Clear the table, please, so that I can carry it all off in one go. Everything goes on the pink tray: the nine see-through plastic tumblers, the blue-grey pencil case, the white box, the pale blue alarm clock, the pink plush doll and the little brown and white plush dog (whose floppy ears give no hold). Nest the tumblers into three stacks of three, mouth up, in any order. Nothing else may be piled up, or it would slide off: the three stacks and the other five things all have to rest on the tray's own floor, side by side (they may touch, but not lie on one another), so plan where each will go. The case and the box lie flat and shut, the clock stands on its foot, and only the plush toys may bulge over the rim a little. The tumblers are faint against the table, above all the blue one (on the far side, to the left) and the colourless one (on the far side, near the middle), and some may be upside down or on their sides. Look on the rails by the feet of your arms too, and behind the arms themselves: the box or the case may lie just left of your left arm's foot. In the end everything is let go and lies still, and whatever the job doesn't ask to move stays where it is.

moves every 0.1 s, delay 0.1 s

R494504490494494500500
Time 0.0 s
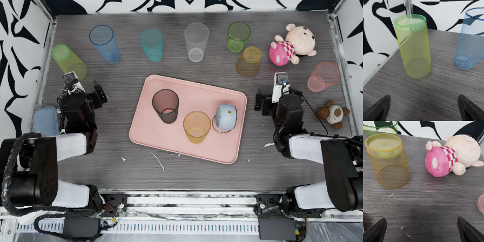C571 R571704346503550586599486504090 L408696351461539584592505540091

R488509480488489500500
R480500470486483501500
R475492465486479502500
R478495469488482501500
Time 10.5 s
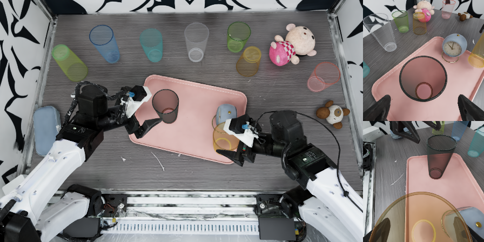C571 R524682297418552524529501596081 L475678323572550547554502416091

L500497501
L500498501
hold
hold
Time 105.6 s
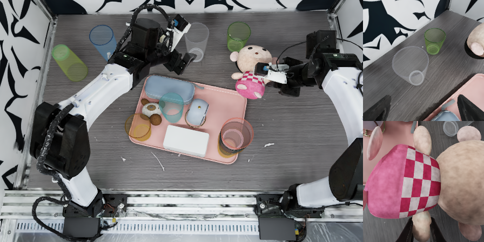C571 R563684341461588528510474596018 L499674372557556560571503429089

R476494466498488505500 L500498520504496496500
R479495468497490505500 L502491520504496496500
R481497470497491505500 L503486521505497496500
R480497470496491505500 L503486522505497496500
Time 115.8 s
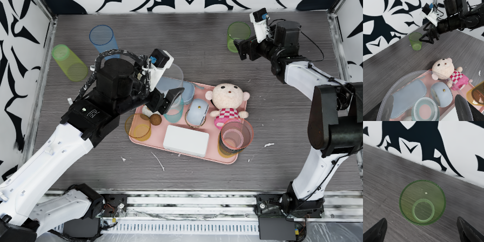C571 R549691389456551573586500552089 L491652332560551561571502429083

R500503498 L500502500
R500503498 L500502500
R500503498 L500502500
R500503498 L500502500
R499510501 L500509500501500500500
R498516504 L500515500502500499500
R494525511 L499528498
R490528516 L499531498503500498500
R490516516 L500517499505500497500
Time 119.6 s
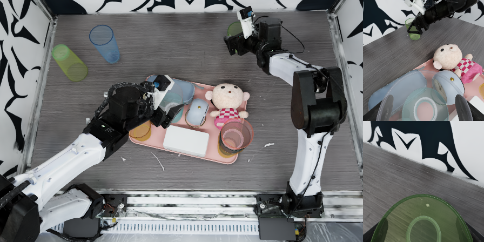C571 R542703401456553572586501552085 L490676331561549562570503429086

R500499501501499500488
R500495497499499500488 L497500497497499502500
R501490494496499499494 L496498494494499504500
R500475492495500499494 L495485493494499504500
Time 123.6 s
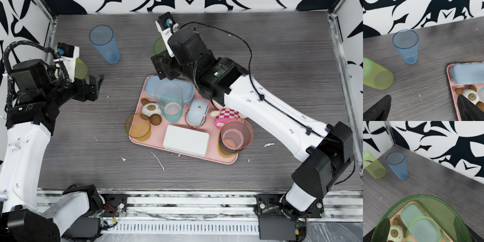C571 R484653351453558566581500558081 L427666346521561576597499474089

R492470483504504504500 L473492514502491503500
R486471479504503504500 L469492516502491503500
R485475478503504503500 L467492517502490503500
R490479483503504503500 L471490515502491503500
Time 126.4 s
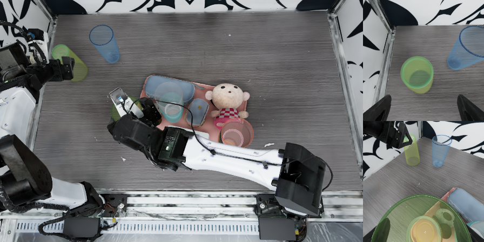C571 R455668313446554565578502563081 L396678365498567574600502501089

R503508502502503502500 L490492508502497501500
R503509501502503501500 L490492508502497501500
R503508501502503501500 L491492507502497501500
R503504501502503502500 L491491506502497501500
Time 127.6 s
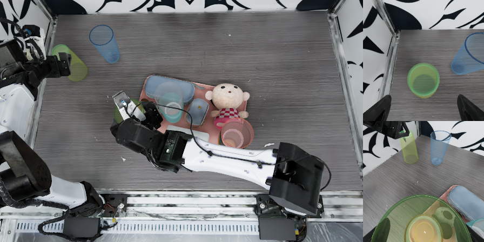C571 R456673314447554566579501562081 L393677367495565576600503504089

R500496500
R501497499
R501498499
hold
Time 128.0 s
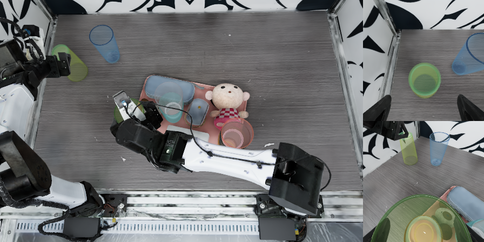C571 R456673314448553567579501561081 L393677367494565576600503505089

R501498500
R501497500
R500497500
R500497500
R500497500
R500503500 L501505505
R499509499500500502500 L502510511
R499521499 L502517518
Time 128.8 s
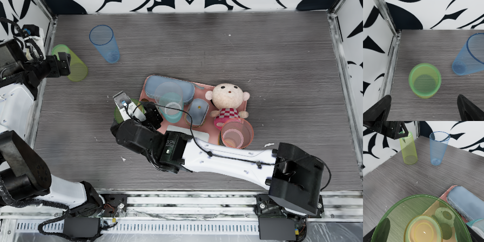C571 R456673314448553567579501561081 L393677368494565575600503505089

R498529499 L501520521
R496522499 L502512517
R494523500 L502507515503501501500
R494525500 L501503514504501501500
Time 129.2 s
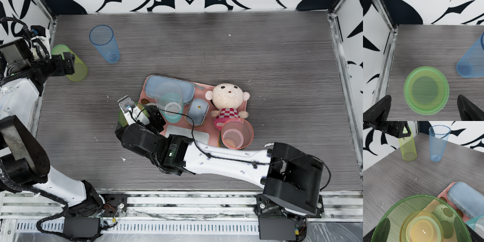C571 R457679313447552567579502561081 L392685372495567574600503505089

R495528500 L501502514503501501500
R496529500 L503505512
R496525500 L504505510
R496521500 L503503509
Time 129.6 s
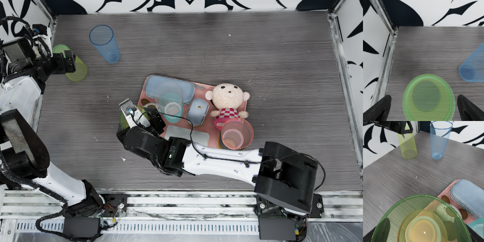C571 R457684313447552567579502561081 L392687375495566575600503505089

R497520500 L503503509
R497520500 L503503508
R498520500 L503504508
R498520500 L503504506
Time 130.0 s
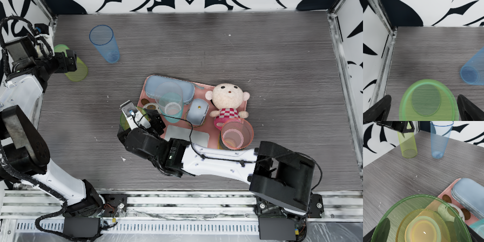C571 R456686313446551567579503561081 L392688377495566575600503505089

R499520499 L503503506
R499518500 L503501504
R499516500 L503499504
R498514500 L503499503
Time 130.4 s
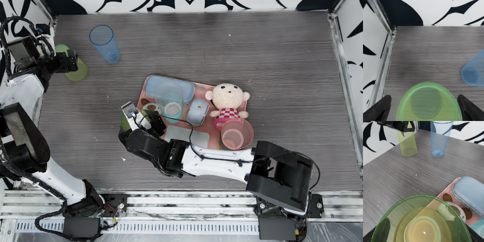C571 R456688313446551567579503561081 L392690378494566575600503505089

R498514500 L503499503
R498514500 L504499503
R499514500 L503500502
R499513499 L502500501
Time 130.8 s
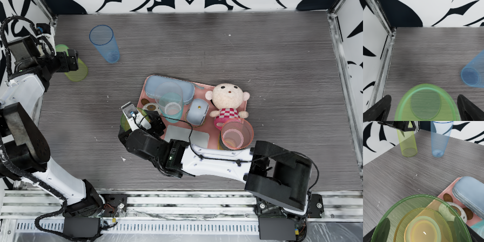C571 R456689313446551567579503561081 L393689379495566575600503504089

R499507499
hold
hold
R500500500500500500514 L500501499500500500494
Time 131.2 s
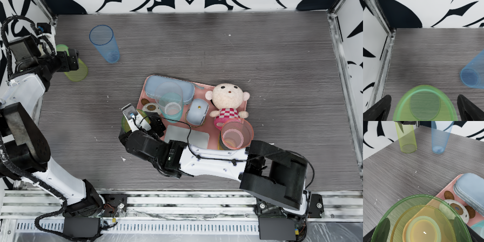C571 R456692313447552567579502561081 L393689379495565576600503504089

R500500500500500500509 L500501499500500500494
R500500500500500500507 L500501499500500500488
L500502499499500499488
R504499499499500497500 L500502499499500499488
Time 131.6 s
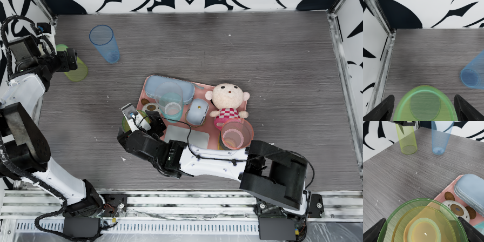C571 R456691313446551567579503561089 L393689379494565576600504504078

R506496499498500495500 L500502499499500499488
R508487498498500494500 L502497496497500498488
R508476498498500494500 L504492493495500497488
R504454498498500498500 L506480489496498492488
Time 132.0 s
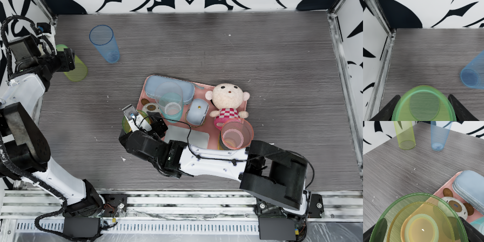C571 R457693313449555566579500561089 L393689379495566575600503504063

R502436498497501502500 L508468486499497489494
R501426499494503510500 L513456477502495482494
R501427500490505516500 L518445471506494477494
R504437501486505519500 L518441468509493474504
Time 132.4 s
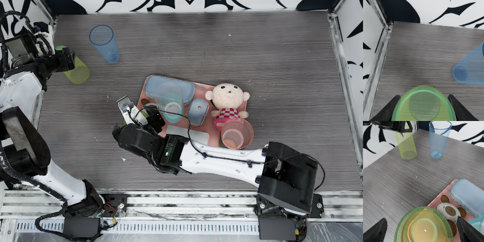C571 R456678313448554566580505559089 L396685375499569572599492508063

R506445503484505521500 L517449464508492472500
R508451507483505522500 L518463464506492471500
R511450513483506524500 L520470465505493470500
R512450516483506526500 L523471468505493470500
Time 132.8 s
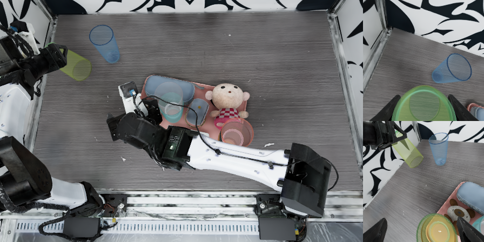C571 R455664314441551563580529552089 L398669367507561579593468516063

R512449517484505527500 L524469471506492471500
R513451519484505527500 L528468476507492471500
R514452520485504528500 L531469479508492472500
R516454521485504529500 L533471485509492472500
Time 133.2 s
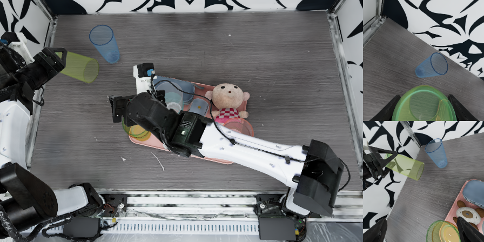C571 R458656320436547561576553538089 L404662359514556582579444524063

R517455521486504530500 L534471489510492472500
R520461520486504530500 L536471493510492472500
R522469518486503529500 L534471495510491472500
R524475517486503527500 L532472496510490473500
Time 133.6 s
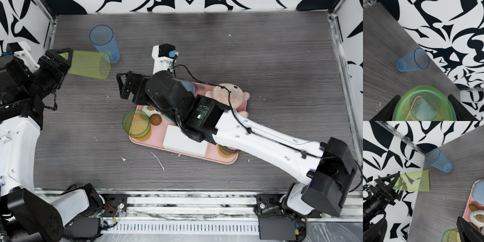C571 R464647329430538561562575523089 L414657355521548585558424528063

R525476517487503527500 L530473497511489473500
R526476517489503526500 L530476499510489474500
R528478517490503525500 L531477500510489475500
R527480516492502522500 L531477501510489475500
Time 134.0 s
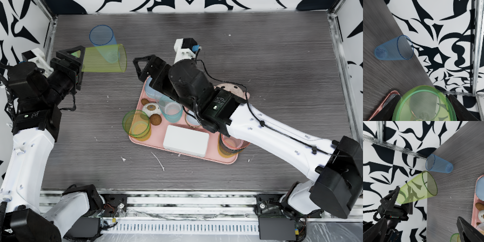C571 R472647336428532562545589506089 L426654354525539589535411529063

R526481514493502520500 L531477501511489475500
R523481511494501518500 L531477501511488475500
R521480510495501517500 L531476501511488475500
R520480510496500516500 L531476501511489476500
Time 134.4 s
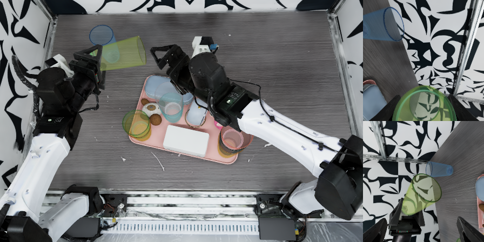C571 R480648343428528563531595493089 L440654354527531591512405529063

R519481510497500514500 L528478502510489478500
R514481505499499511500 L515482503509490483500
R512481504501498509500 L512486503507491486500
R510481502502498508500 L510488502506492489500
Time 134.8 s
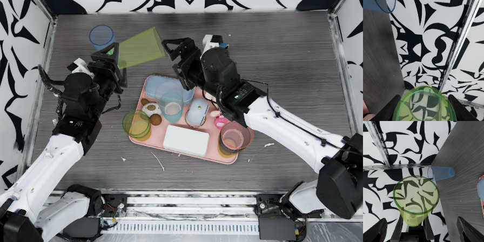C571 R485648347428525565521597486089 L452651354527522594493403525063

R512482504502498507500 L512488502506493491500
R511483503503498505500 L512488501506495492500
R509483503503498504500 L507490501506496495500
R506484502504498503500 L504490501506497496500
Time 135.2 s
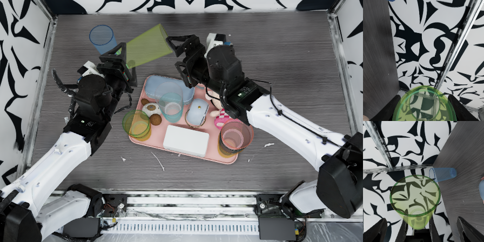C571 R487648349427523565517597484089 L457652355525520595486404525063

R505485502503498503500 L503491500505498498500
R505486503504498502500 L504493500505499498500
R505487504503498502500 L505494499504499499500
R505488505503498502500 L506495499504500499500
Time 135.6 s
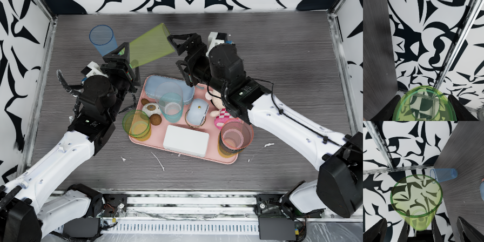C571 R488647350427522565516598484089 L459652355525519595484404524063

R504488505503498502500 L505495499504500499500
R503488504504498501500 L502493499504499499500
R502488503504498501500 L500492499504499499500
R501488503503497501500 L499491499504499499500
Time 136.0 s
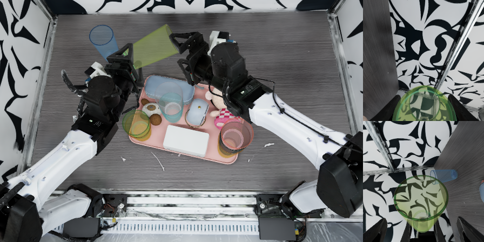C571 R489647351427522565515598484089 L461653355525520595485404524063

R501488503504497501500 L498491499504499498500
R501489503504498501500 L498491499504499498500
R500489502504498501500 L498491499504499499500
R499489501503498501500 L498492499504499499500
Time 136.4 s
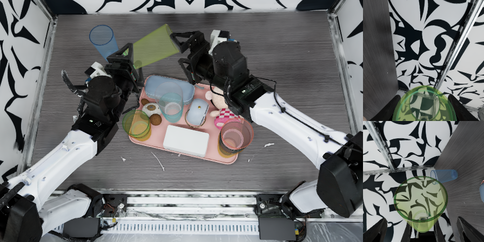C571 R490647351427521565515598485089 L461652355525519595484404523063

R499491501 L499495499503500499500
R500494501 L499497499
L500498499
L500498499
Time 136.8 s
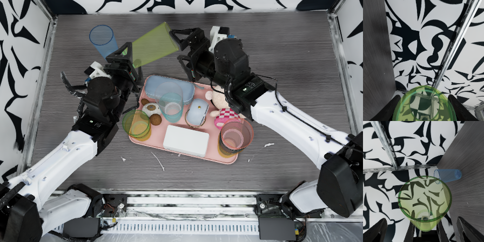C571 R489644352425519564514598488089 L461651355525517596483404521063

L500498499
hold
hold
hold
hold
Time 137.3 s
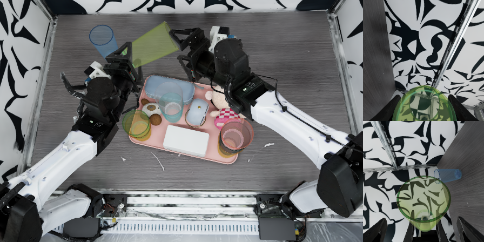C571 R489644352425519564514598488089 L461651355525516596483404520063

hold
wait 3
R493502500
R486503501
R479504507
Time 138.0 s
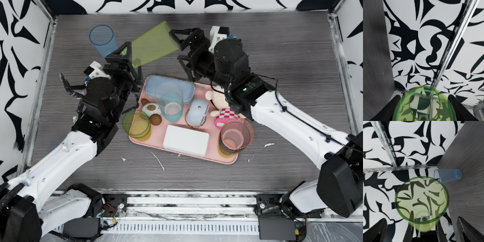C571 R489644352425519564514598488089 L461650355525515596483404520063

R475506511500501499500
R480506509
R484505509
R487503509
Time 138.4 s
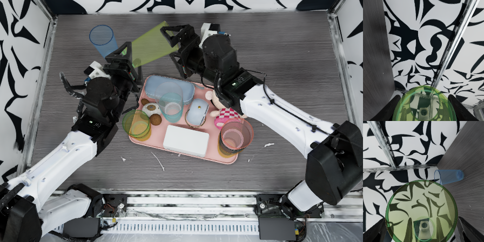C571 R483646355425520564515598488089 L461650355525515596483404520063

R488501508
R490503507
R492504506
R493503506
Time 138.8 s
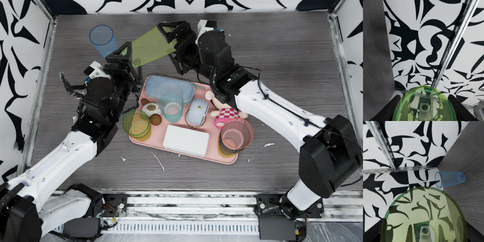C571 R481646359426519564515598488089 L461651355525516596483404520063

R493503506
R493503506
R493503506
R494502505
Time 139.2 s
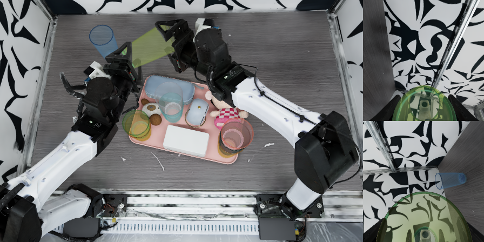C571 R480647361426519564515598488089 L461651355525516596483404520063

R495502503
R496502501
R496501500
R496501500
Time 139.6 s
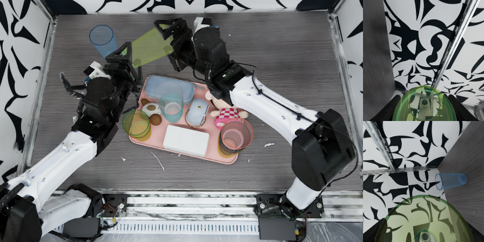C571 R479647362426519564515598488089 L461651355525516596483404520063

R497501501
R498501501
hold
R499501500501501500494
R499501500501501500494
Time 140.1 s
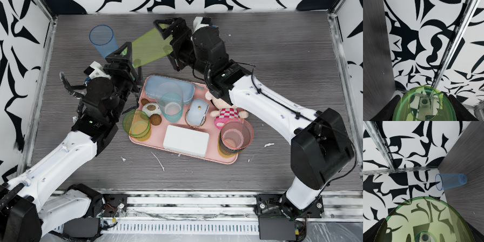C571 R479647362426519564515598488088 L461651355525516596483404520063

R499500500501501500488
R499499500501500500488
R499499499501500500488 L500501500500500500528
R499499499501500500494 L500501500500500500528
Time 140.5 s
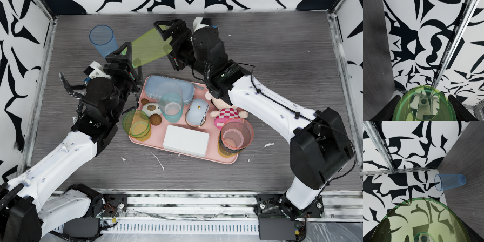C571 R479648362427520565516598488082 L461650355525516596483403520068

R499499499501500500494 L500501500500499500517
R499499499501500501494
R499498500500500501504
hold
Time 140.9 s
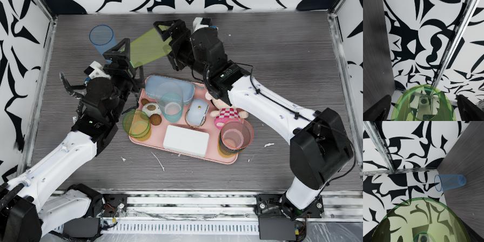C571 R478648362427520565516598488082 L461650355525516596483403520089

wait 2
L497503494499499501500
L495505488497499501500
L493505479497499502500
L492504474497499502500
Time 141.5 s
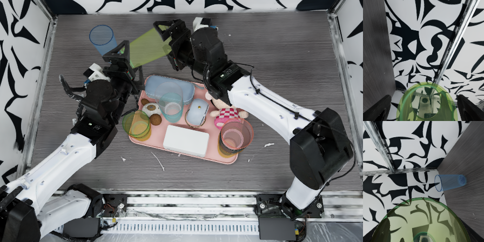C571 R478648362427520565516598488082 L460651353524516596483404520089

R506499495500500498500 L494508471495501504500
R512500490500500495500 L495512472493502506500
R519498484503500487500 L493517483489504511500
R526496478505500480500 L491522494485505517500
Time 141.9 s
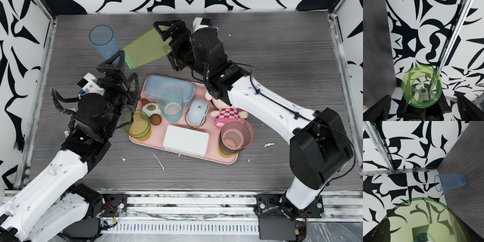C571 R479648362427521565517598488082 L459649344526516595484403520089

R529488476509501475500 L488523505481506521500
R529484476511501472500 L485516511479507523500
R527488478511501470500 L485507512478507522500
R526491481511502468500 L486509510476507522500
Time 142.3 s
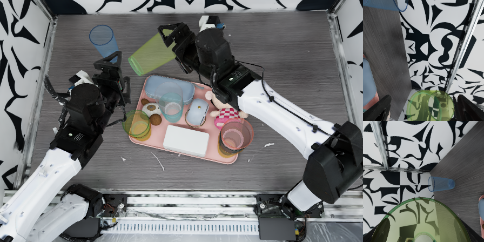C571 R484645356432528568536593496082 L454651346523533591502406533089

R525488484511502468500 L487512507474508522500
R525482484512502470500 L486514505473508521500
R525477484513502471500 L486515503473508521500
R526476484513502471500 L486515501473508520500
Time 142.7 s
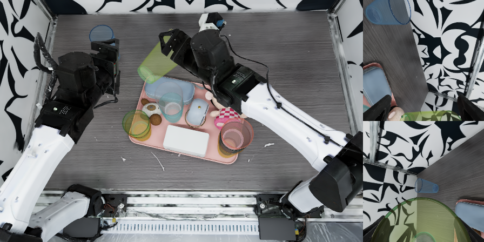C571 R487644352441539571560580505082 L450649351519553583521416549089

R524476485513503471500 L486515500473508520500
R523476485513503471500 L484515500473509519500
R522476484513504471500 L483516501474509519500
R522476484514504471500 L482517501474510520500
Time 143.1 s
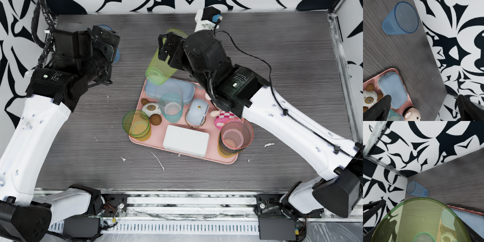C571 R489638348452543576577562514082 L447649356513571570539432562089

R519475483514504472500 L483518504476511521500
R516476483514504474500 L482517507479511522500
R513479482513504476500 L479518513484511524500
R511483483512505477500 L476517518489510525500
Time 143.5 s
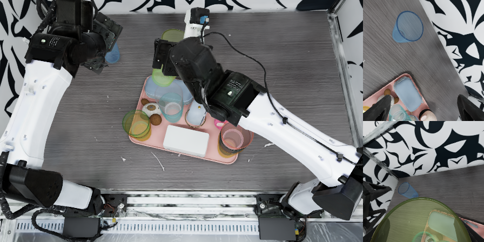C571 R489633344461542582589540521082 L444651363505582557556450566089

R510489484511505478500 L476519522495510527500
R508493486510505479500 L478519524499509528500
R506499488509505480500 L479522522501508528500
R503502488508505480500 L481526521502507527500
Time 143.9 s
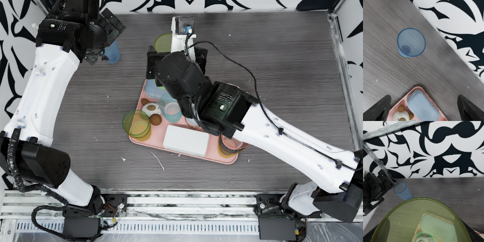C571 R487630338468538587594523525082 L440655370491583556572467560089

R501507489506504482500 L481536517498505527500
R499509490505503484500 L484540516495505526500
R503506495504503488500 L488529512495503520500
R505506496503504491500 L488526511494502517500
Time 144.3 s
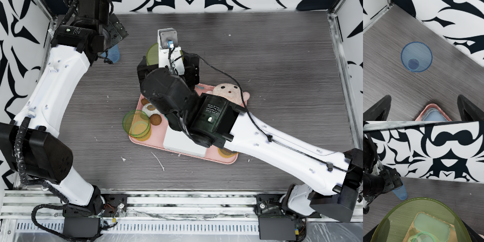C571 R484632334473537589596509526082 L436664375477578558582484555089

R505507497502504494500 L488522510494501515500
R504510497501503495500 L488524511493501515500
R503511497500503495500 L490521508493501512500
R505515499500503494500 L491516507495500509500
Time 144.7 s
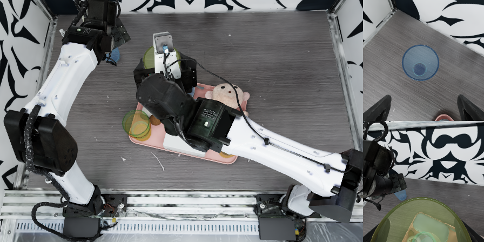C571 R482631332473535590596507526082 L434671378469577555585497553089

R506517499499503494500 L491509507497499505500
R507518500499503494500 L491507507498499504500
R507517500499503494500 L491508507498498503500
R507517500499502494500 L491510506498498503500
